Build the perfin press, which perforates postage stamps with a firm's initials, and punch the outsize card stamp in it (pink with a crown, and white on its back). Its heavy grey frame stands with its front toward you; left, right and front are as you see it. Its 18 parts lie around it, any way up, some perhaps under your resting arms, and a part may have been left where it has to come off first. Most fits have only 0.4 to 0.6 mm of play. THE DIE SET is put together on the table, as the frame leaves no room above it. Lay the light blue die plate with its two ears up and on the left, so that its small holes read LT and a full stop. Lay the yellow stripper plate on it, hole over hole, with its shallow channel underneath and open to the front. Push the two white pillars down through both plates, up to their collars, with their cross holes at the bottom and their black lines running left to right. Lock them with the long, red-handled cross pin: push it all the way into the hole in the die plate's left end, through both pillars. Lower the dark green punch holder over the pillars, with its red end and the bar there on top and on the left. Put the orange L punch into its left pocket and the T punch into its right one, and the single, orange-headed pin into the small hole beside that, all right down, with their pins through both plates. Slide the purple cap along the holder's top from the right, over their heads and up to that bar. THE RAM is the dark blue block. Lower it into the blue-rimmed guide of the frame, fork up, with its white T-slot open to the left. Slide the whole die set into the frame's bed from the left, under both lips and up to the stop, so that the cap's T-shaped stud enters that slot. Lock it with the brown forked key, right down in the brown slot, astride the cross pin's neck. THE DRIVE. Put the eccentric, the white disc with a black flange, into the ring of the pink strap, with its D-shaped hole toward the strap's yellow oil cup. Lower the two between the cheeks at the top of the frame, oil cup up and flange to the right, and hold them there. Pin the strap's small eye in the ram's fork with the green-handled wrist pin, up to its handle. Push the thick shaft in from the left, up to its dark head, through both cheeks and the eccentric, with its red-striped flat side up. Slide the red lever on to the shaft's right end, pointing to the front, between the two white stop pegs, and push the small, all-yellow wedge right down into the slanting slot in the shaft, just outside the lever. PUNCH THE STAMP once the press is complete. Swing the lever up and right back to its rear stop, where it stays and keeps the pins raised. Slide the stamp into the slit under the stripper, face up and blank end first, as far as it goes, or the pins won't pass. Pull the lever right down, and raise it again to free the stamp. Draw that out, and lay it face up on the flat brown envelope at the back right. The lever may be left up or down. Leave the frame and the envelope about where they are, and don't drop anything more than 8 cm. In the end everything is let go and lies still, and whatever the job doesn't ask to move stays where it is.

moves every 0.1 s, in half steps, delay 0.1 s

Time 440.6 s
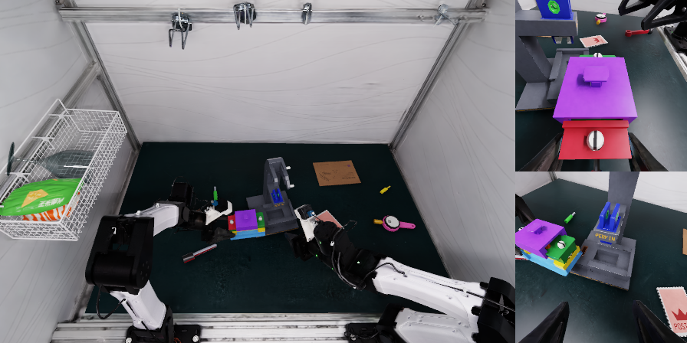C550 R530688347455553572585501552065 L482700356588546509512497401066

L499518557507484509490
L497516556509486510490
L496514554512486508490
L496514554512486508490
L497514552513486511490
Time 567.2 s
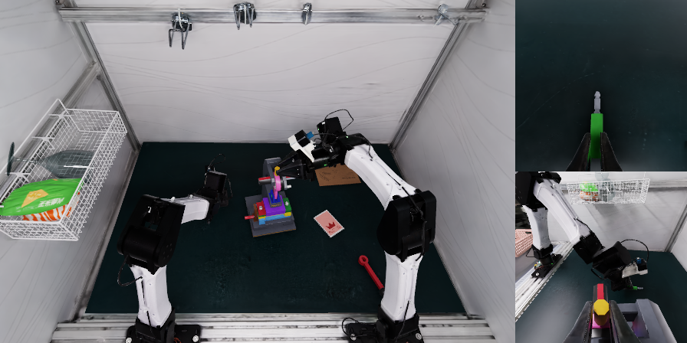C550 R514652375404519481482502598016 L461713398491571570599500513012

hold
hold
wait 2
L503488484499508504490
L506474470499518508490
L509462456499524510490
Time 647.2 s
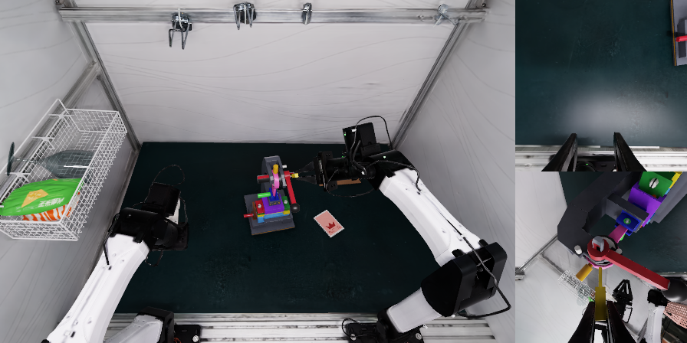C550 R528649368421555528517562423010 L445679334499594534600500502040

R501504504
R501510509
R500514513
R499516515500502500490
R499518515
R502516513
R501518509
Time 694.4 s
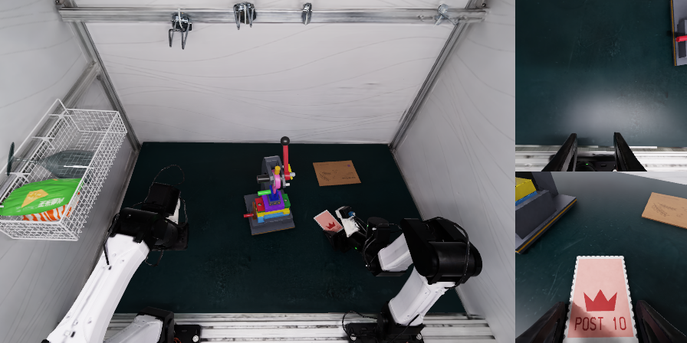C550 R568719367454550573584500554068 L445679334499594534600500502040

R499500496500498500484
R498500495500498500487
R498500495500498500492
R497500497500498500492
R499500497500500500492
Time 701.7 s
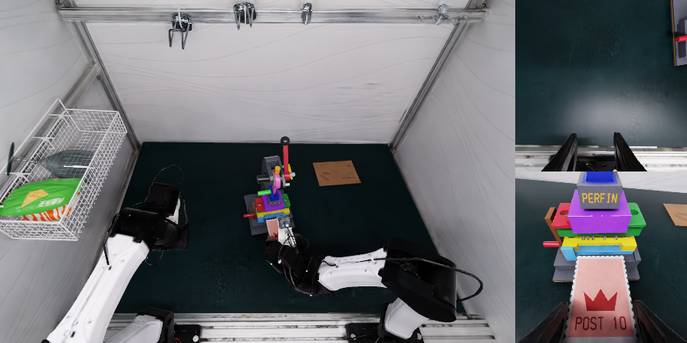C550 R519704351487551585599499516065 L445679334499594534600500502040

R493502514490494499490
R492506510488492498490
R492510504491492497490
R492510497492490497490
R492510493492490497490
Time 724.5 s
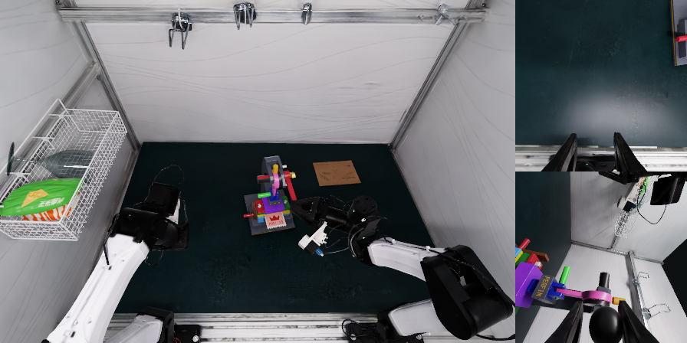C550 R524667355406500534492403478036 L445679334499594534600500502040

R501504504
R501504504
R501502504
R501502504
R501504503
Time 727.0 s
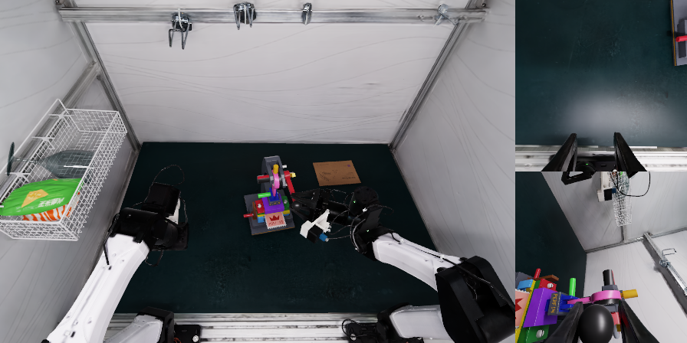C550 R524660356406505533507405532036 L445679334499594534600500502040

R502428507455502525500
R501426509455502525500
R500428511455502527500
R500430513453502526500
R501432515453500526500
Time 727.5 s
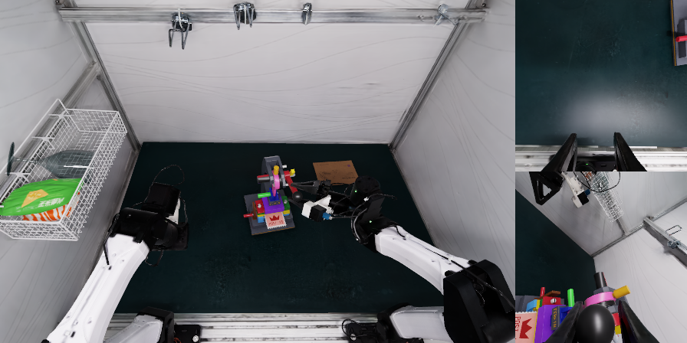C550 R523652359406504533518421559036 L445679334499594534600500502040

R502436520453500524500
R500442523452500523500
R498448525452500523500
R498450529450500523500
R498450531452500523500
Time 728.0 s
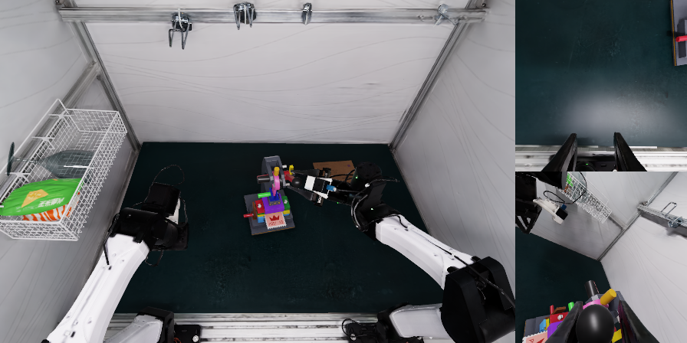C550 R522645363406503533525442577036 L445679334499594534600500502040

R498452535452500523500
R498454537452500523500
R499458540452502523500
R500460542452502523500
R499464544452502523500
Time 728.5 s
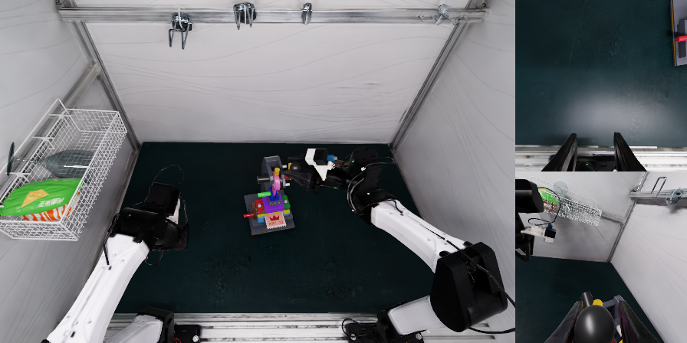C550 R520640372405503532530475592036 L445679334499594534600500502040

R499466546452502523500
R499472546452502523500
R501476547452502523500
R500482549452502521500
R501484551455502520500
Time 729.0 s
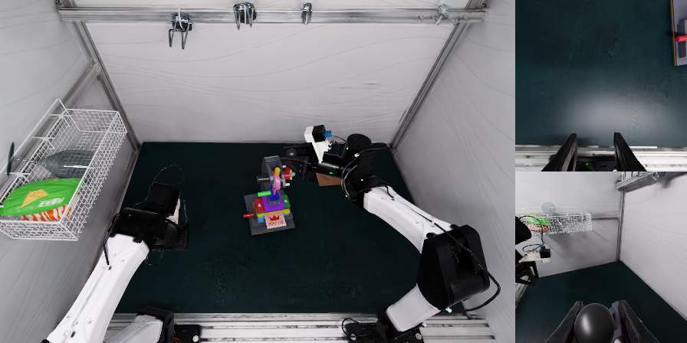C550 R518638380405502531531505595036 L445679334499594534600500502040

R505484535469502517500
R504486531471502515500
R503486527476502515500
R503484529478502514500
R505482521487502512500
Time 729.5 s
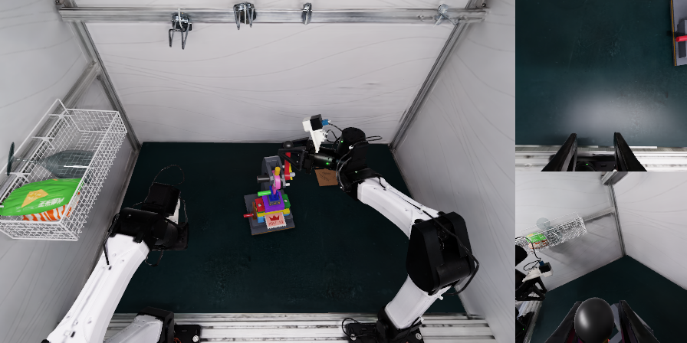C550 R516641387405503531530532590036 L445679334499594534600500502040

R505480517490502511500
R505478517492502510500
R504476520494502511500
R504476520494502511500
R504476520492502512500
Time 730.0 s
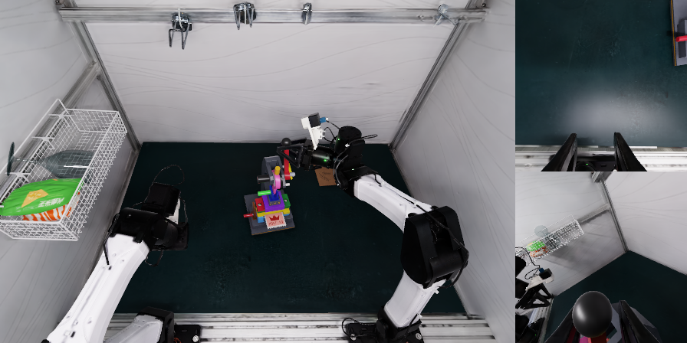C550 R516643390405503531530543585036 L445679334499594534600500502040

R505474515499502510500
R507470511504502508500
R509468505508502507500
R507466505511502506500
R507466505511502506500
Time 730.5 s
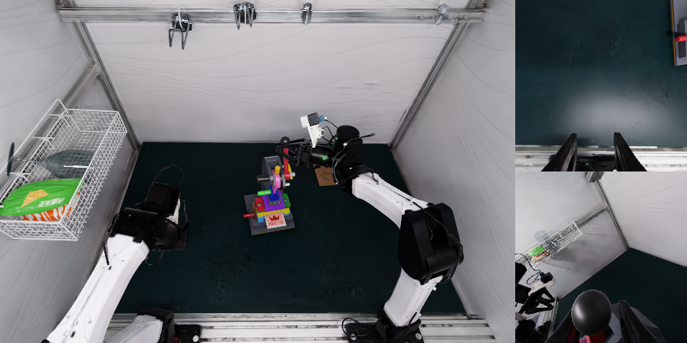C550 R516644392405504531529550582036 L445679334499594534600500502040

R507466505513502507500
R507468505511502506500
R506474502509502503500
R501486498506500502500
R499494497
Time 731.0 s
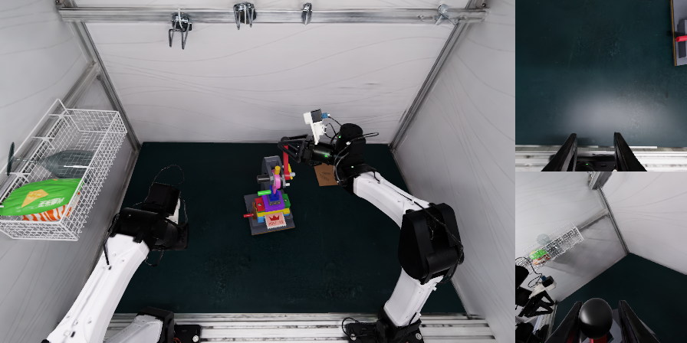C550 R517640393405500532529547584036 L445679334499594534600500502040

R498498495
R498500495
R497500497
R497500497
R499502497
hold
R529502489
R556502479
R557504477
R559490459494508498505
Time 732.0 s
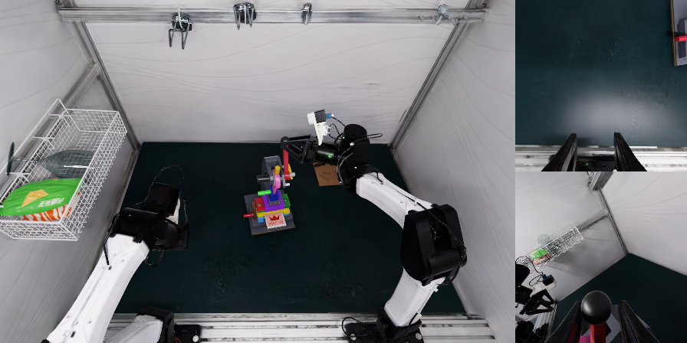C550 R521640392406500533529547583036 L445679334499594534600500502040

R553482444488516498505
R545484439484516498500
R526494443482520496507
R510520455477524494507
R498548457469526491500
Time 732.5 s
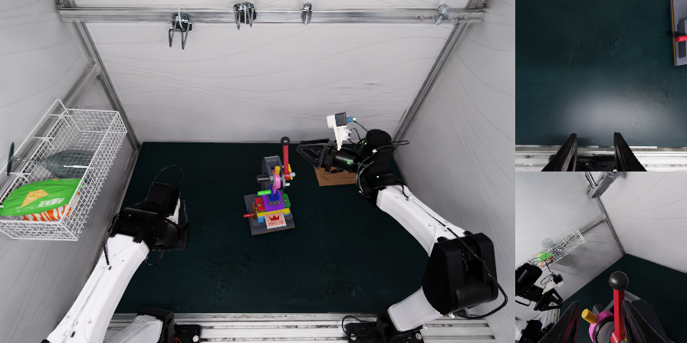C550 R530634381409501542537549579046 L445679334499594534600500502040

R491554454467528491500
R489558447469528487508
R489564441470530483508
R489572439471528481505
R493584440474528478508
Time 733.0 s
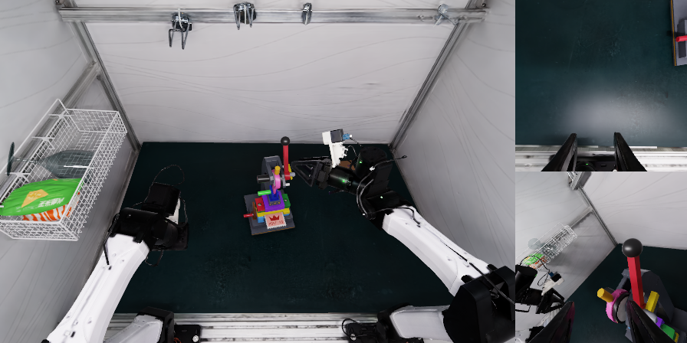C550 R526639369415512551548557567054 L445679334499594534600500502040

R498592444474528476508
R501596448475528474500
R507596449478528471508
R513596451483530469508
R518594455486528468500
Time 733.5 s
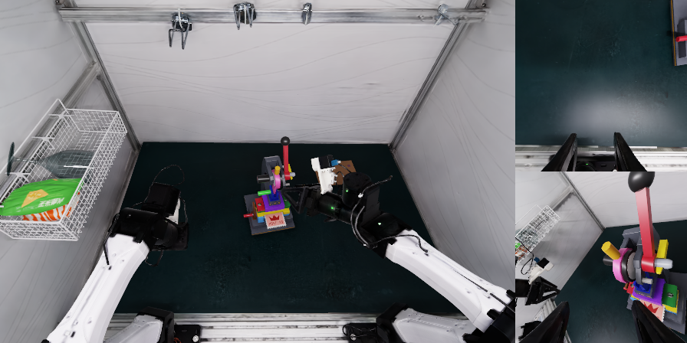C550 R522652356424529558563556554066 L445679334499594534600500502040

R523596457491528465508
R527596459494528462507
R528584468495526466500
R531582471500526464508
R535584474505530461508
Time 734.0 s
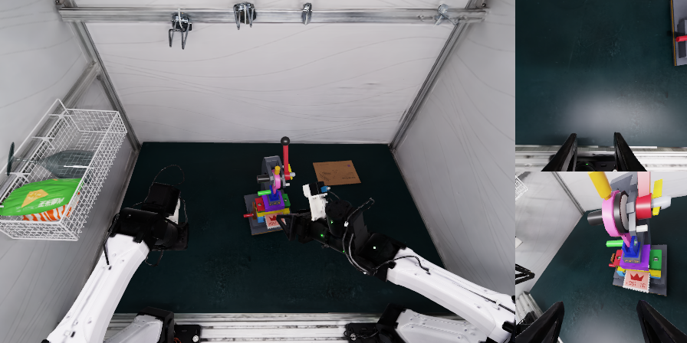C550 R522666346437545564578544545077 L445679334499594534600500502040

R532590475509530456512
R534588482512532453508
R527582503518534455508
R518580515521534459500
R504578531520532467500
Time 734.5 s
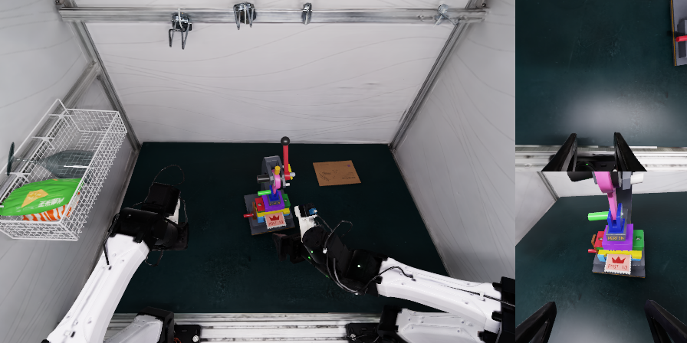C550 R523682340461555574592518536093 L445679334499594534600500502040

R492570540519530477500
R485560542518526485500
R489534532515518493500
R491516533515514499500
R494506534512512502500
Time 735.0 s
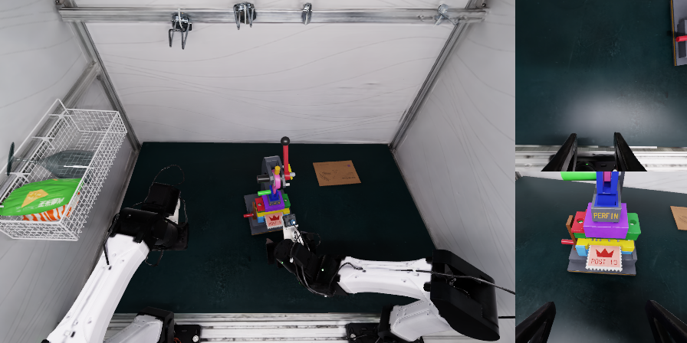C550 R520695345477554581597502526093 L445679334499594534600500502040

R496512537510512501500
R497514533507510498500
R498510529507510498500
R500506525507508498500
R500508523507506498500
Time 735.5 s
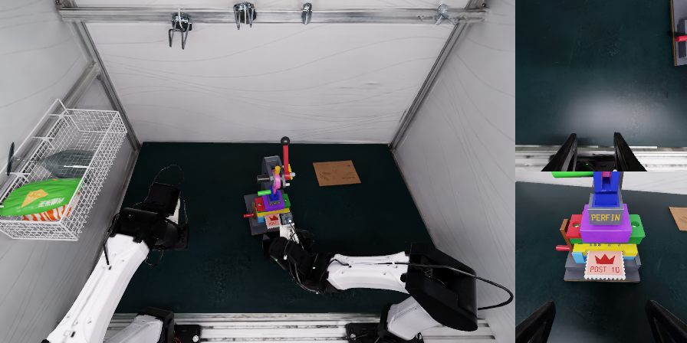C550 R518699350480552583598503522093 L445679334499594534600500502040

R503510522506506496500
R503512522506506496500
R504510518504506495500
R505504515504506495500
R506500513504504495500
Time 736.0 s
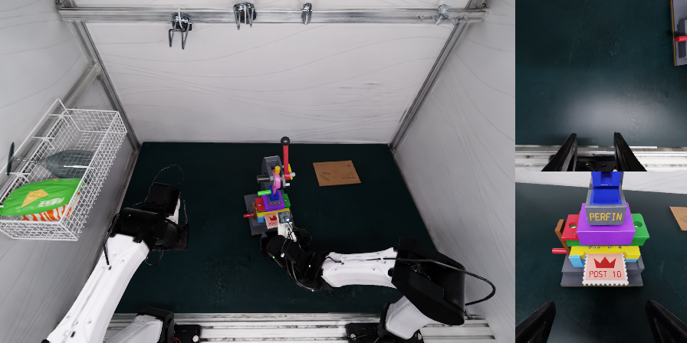C550 R518701352481552583598502521093 L445679334499594534600500502040

R507500509504504495500
R508504507504504495500
R508504507504504495500
R508504507504504495500
R507504505502504494500
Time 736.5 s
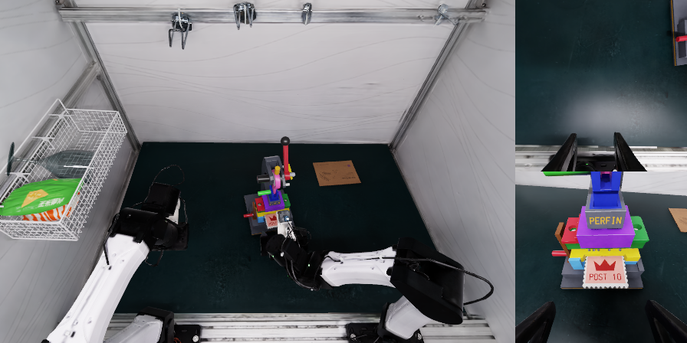C550 R518701353482551584598502520093 L445679334499594534600500502040

R505502504
R504500501
hold
hold
hold
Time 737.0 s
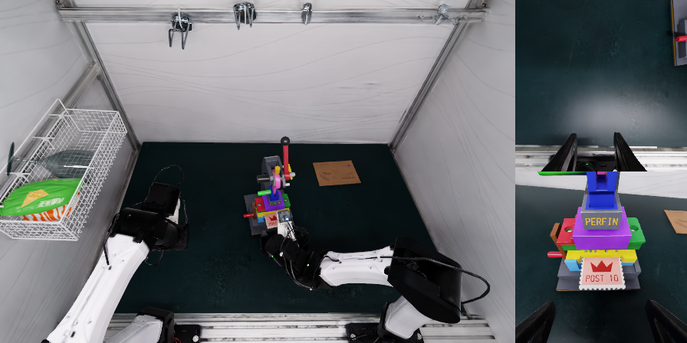C550 R518701353484550585598500518093 L445679334499594534600500502040

hold
R497510514500498500500
R495518526
R493518525502496501500
R486514521501494504500
R479506518502492507500
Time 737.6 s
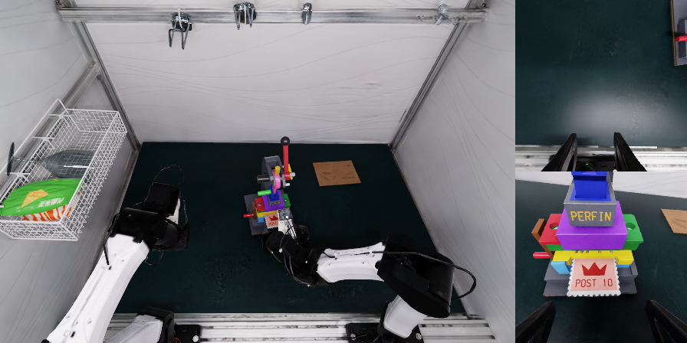C550 R520704357487551585599497517093 L445679334499594534600500502040

R481506519502494507500
R482506515500494506500
R483504513500494506500
R483502513502494507500
R483506513500494506500
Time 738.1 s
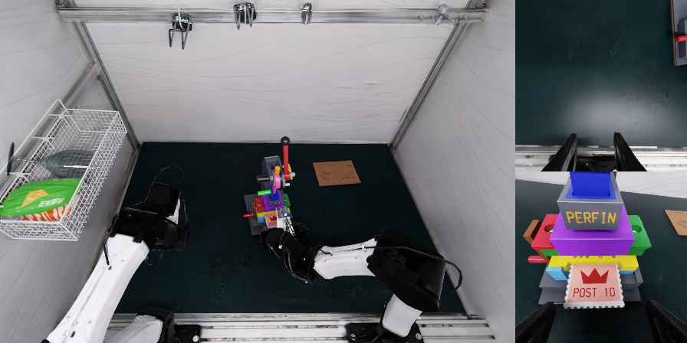C550 R519706360487550585598497517093 L445679334499594534600500502040

R485508514500494506500
R484504509500494506500
R483500505500494506500
R485498501500494506500
R485496501500494506500
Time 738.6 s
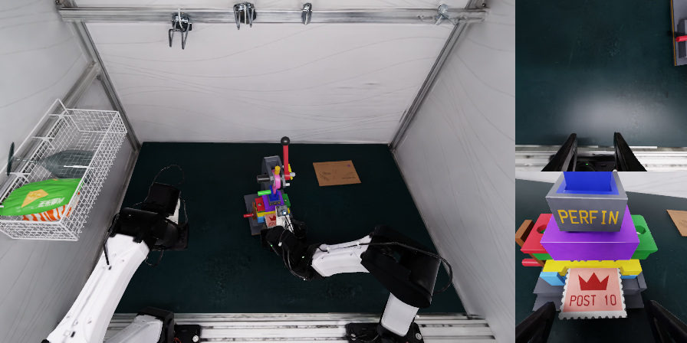C550 R519707362486550585598497517093 L445679334499594534600500502040

R485498499500496506500
R487500500500496506500
R490500499501496504500
R492500499
R496500499
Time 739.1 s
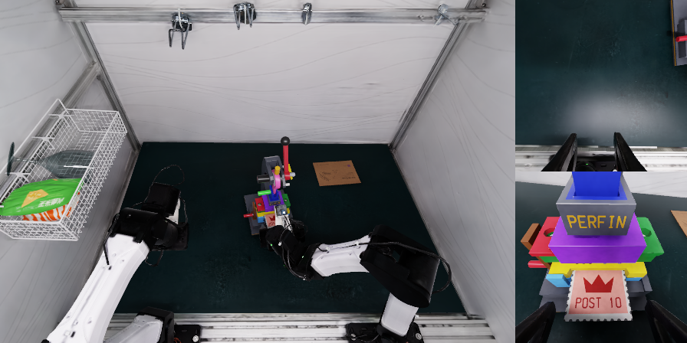C550 R517706363484549585598500519093 L445679334499594534600500502040

hold
hold
R501504498
R503504497
R503504499
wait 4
R501502504
R500502511498500499500
R499502515
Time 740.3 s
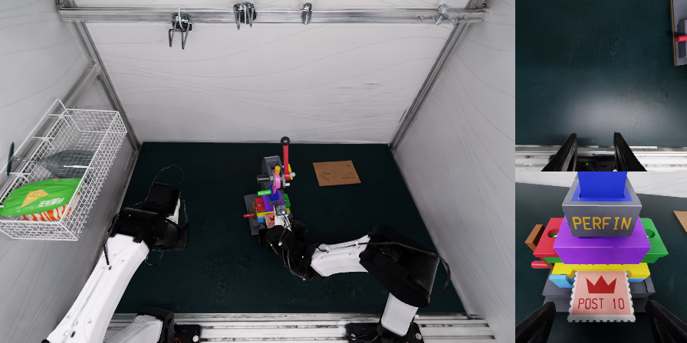C550 R517707363483550585598499520093 L445679334499594534600500502040

R497498514
R494494511
R494492506
R494492506
R494492506
R494492504
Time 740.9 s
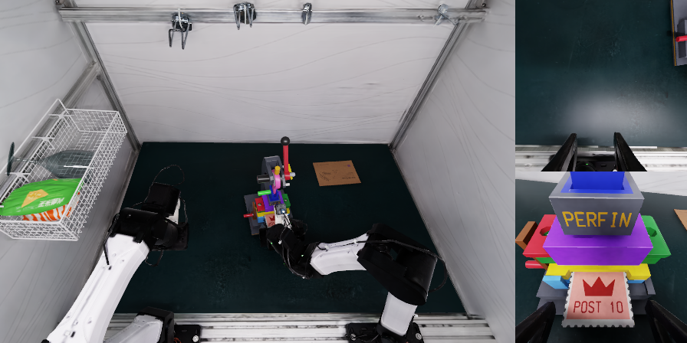C550 R517707364483550585598499520093 L445679334499594534600500502040

R499496504
hold
hold
hold
R501502498498500499495
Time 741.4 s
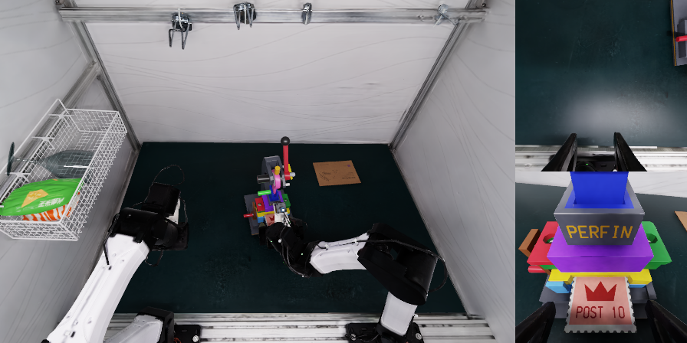C550 R517707364483550585598500520093 L445679334499594534600500502040

R501500498498500499495
R501500498498502499495
R500498500499502502495
R500498500499502502495
R500498500499500502495
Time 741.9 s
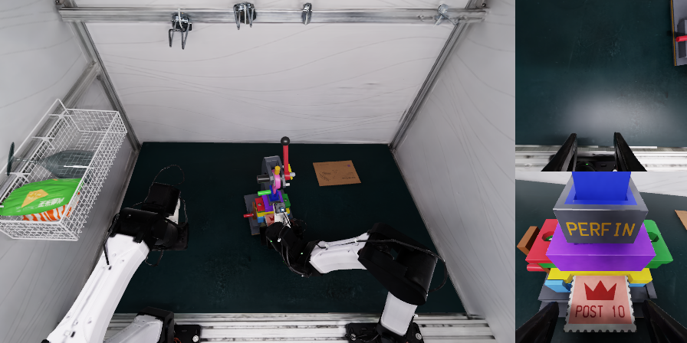C550 R517707364483551585598499520085 L445679334499594534600500502040

R500498500501500503495
R500498500501500503495
R500498500501502503495
R500498500501500503495
R500498500501500503495
